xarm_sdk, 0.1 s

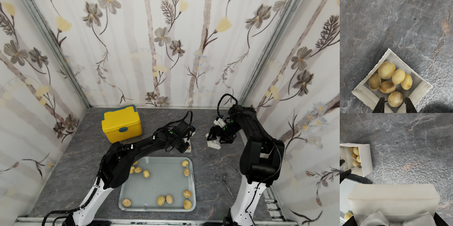R 391 -296 116, 2 43 -90, 0 -90 -43, 72. L 393 -130 52, 31 -35 -88, -75 -66 0, 23. Camera -44 -50 803, 68 0 -73, 1 -100 1
right.set_servo_cartesian([391.0, -296.3, 115.8, -154.8, -0.8, -0.3])
right.set_gripper_position(646)
left.set_servo_cartesian([393.0, -130.4, 51.8, -179.8, -28.2, -48.8])
left.set_gripper_position(204)

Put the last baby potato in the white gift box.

right.set_servo_cartesian([390.5, -293.9, 115.8, -155.0, -1.0, -0.2])
right.set_gripper_position(620)
left.set_servo_cartesian([375.8, -106.3, 94.3, -180.5, -34.9, -50.4])
left.set_gripper_position(203)
